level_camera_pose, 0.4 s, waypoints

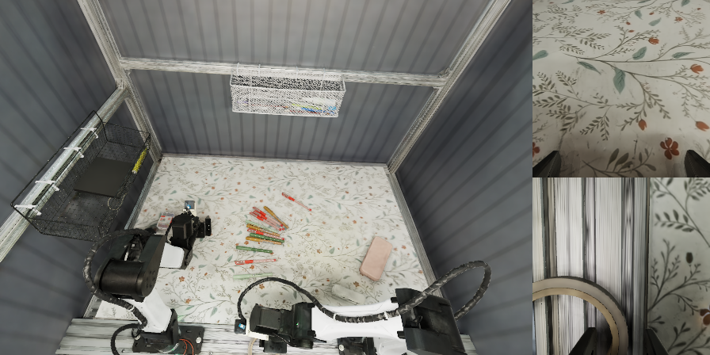R 12 847 92, -38 93 2, 4 -1 100, 36. L -262 844 476, -5 50 86, 100 6 3, 95. Camera 871, 2 77 63, 100 -2 0
R503712273462593502504499600036 L434711369495550586600506503095

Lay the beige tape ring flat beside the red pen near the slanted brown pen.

R506717273470595501503500600031
